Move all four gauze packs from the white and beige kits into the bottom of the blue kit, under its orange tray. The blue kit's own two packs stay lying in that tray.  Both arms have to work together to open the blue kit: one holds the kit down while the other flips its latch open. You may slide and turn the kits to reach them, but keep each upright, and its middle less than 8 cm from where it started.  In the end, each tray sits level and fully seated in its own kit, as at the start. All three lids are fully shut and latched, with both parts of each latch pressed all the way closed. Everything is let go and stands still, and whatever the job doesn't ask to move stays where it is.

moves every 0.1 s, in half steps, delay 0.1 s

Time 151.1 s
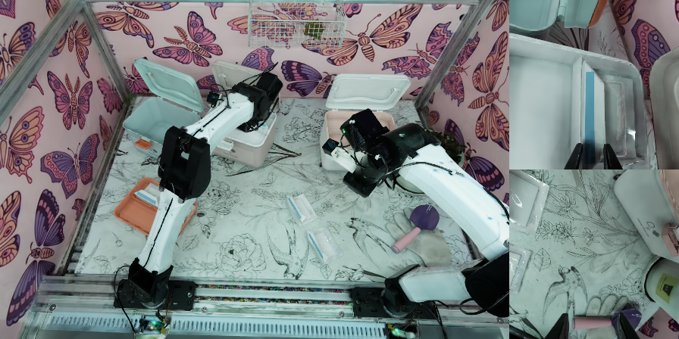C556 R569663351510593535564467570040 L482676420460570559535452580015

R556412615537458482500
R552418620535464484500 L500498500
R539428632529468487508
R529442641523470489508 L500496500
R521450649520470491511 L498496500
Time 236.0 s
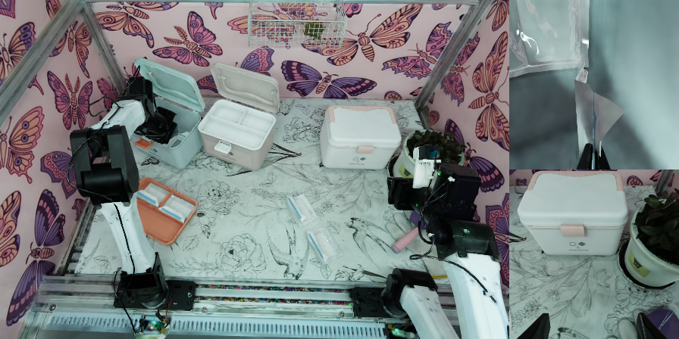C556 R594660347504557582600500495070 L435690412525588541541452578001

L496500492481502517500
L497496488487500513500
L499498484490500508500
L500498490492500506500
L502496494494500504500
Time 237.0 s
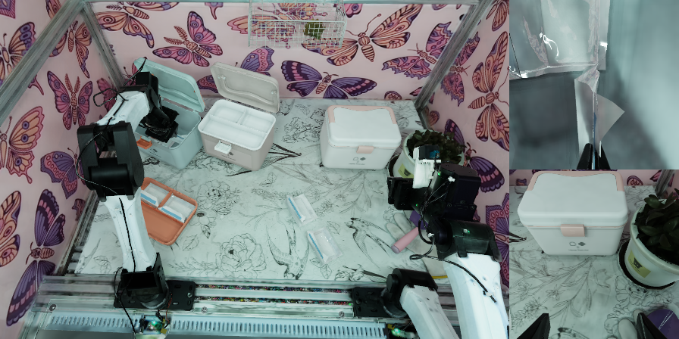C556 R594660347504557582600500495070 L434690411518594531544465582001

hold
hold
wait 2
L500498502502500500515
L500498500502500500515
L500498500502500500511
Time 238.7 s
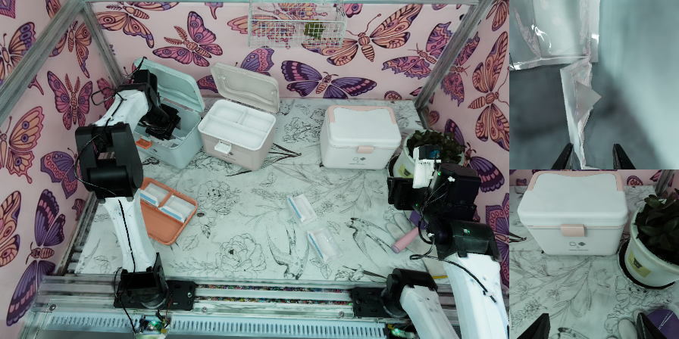C556 R594660347504557582600500495070 L436685411522592534544460581029

L489358475528498499500
L530402454520504503500
L569446435510510508500
L598482415502514510500
L610496415500516510500
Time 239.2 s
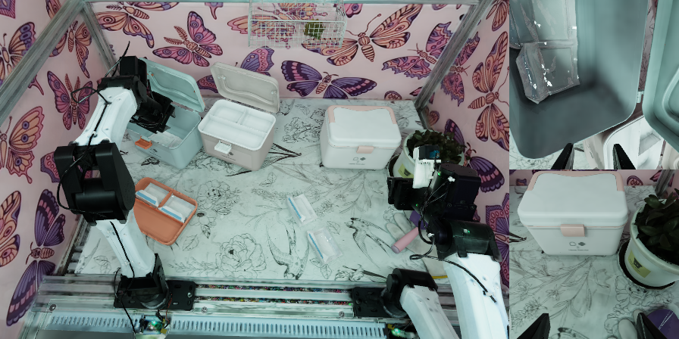C556 R594660347504557582600500495070 L440667402522587544546451574029

L600494423505512512500
L591490427507508512500
L591488431511508511500
L591488433511506511500
L589494436511506511500
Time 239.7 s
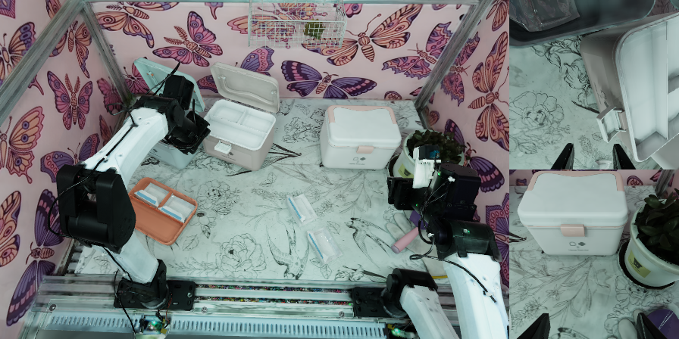C556 R594660347504557582600500495070 L465669385522590539561456566029

L589498438510506509500
L589508436508506510500
L587514436508504510500
L587520436508504510505
L585524438508504510505
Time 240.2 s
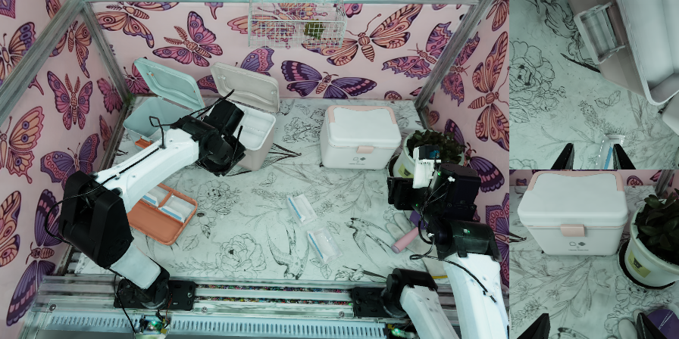C556 R594660347504557582600500495070 L488673369520590538573460556030

L585528438506506510505
L585538440504506510500
L585548438503506514500
L587548436503508514500
L581538446505508512500
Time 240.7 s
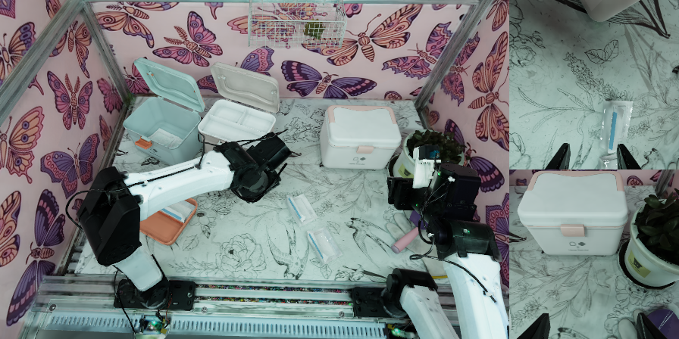C556 R594660347504557582600500495070 L508680353519591536582466545036

L576522458506508508500
L559508475506504504500
L541502486506500502500
L522498497
L508496506504496502500
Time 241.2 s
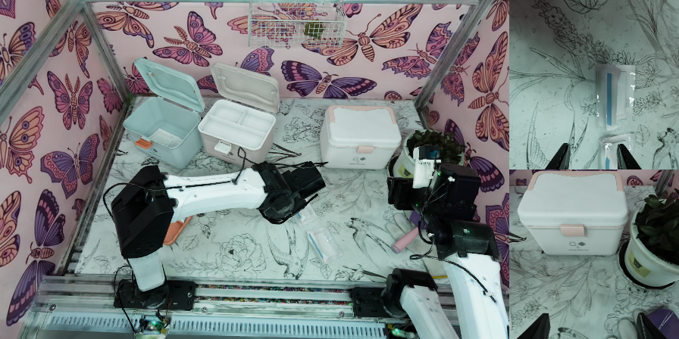C556 R594660347504557582600500495070 L522686343517592535588470537036

L500494510504494500500
L498494510
L498496508
L498496508
L498496506
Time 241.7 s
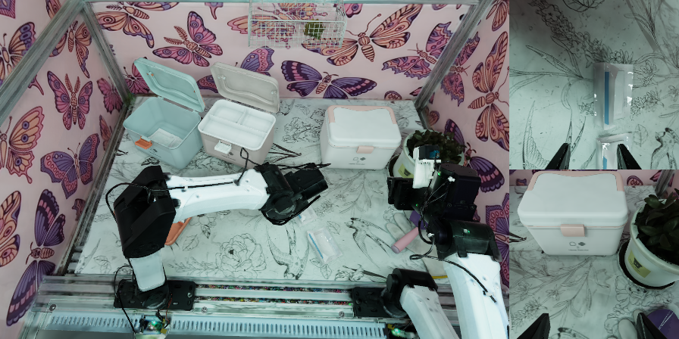C556 R594660347504557582600500495070 L522686343517592536587469538036

L498496506
hold
hold
hold
L498504498
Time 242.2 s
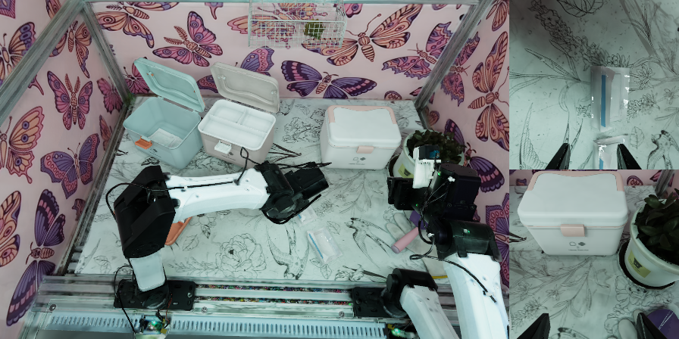C556 R594660347504557582600500495070 L523685344517591537587468538036

L498502498
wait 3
L517528511496500508500
L533556526493500516500
L540578532491500518500
L532582532493498516500
L513568525495498512500
L507556522494500510500
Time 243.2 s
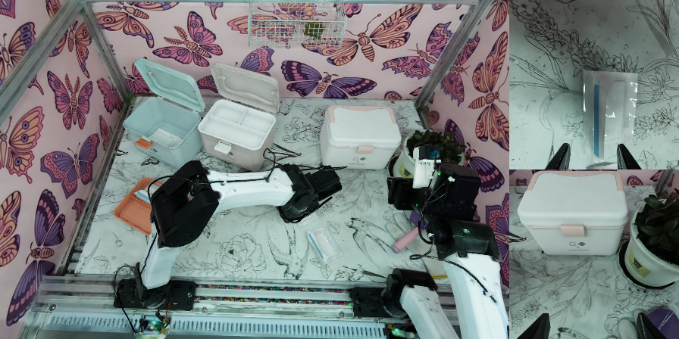C556 R594660347504557582600500495070 L529698348507594533589479540036

L503534514
L500518510
L500504506
L502498506
L502498506
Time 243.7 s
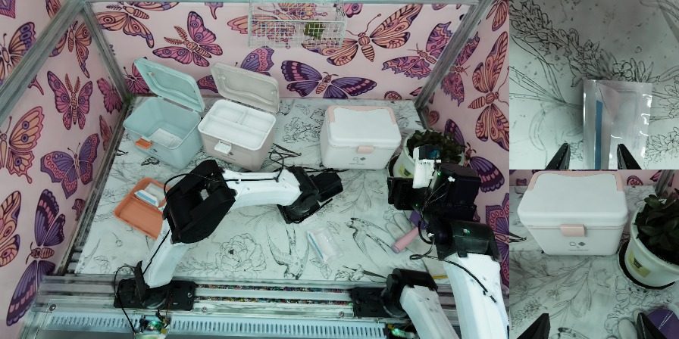C556 R594660347504557582600500495070 L529704350503595532589483542036

L502500504
hold
hold
hold
hold
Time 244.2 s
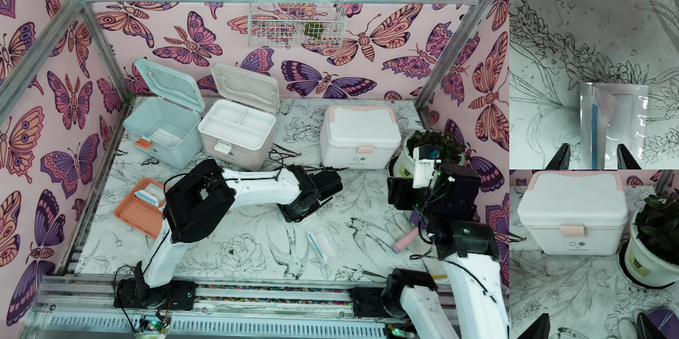C556 R594660347504557582600500495070 L530703351504595532590482541036

hold
L498502498500500500464
L498502498500500500464
L498502498500500500485
hold
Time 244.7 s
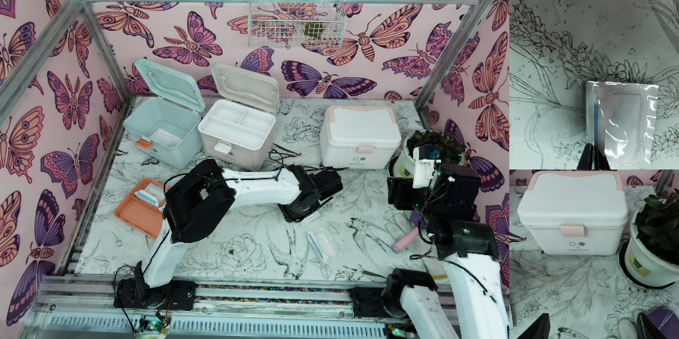C556 R594660347504557582600500495070 L530703351505595532590482540001

L496502498
L496502498
L496502498
L496500498
hold
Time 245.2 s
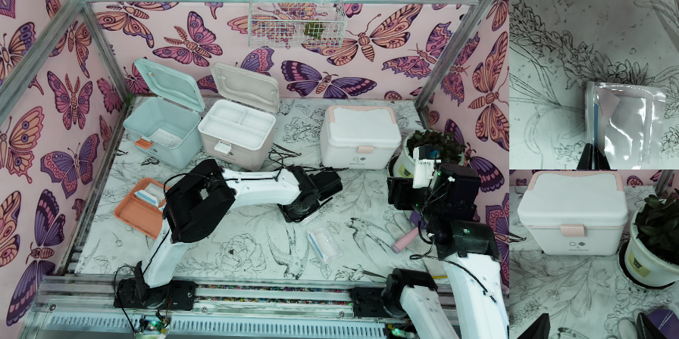C556 R594660347504557582600500495070 L530704351505595532590482540001

hold
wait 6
L490456494
L482414491
L486372499504500490500
L500340510511498477500
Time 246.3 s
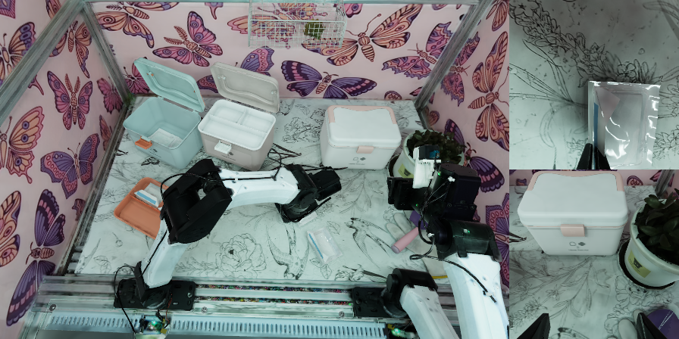C556 R594660347504557582600500495070 L527700349502595531590485541001

L479350521515494475500
L447376525513490481500
L407412525509486490500
L385434524508484494500
L379442522508484494500
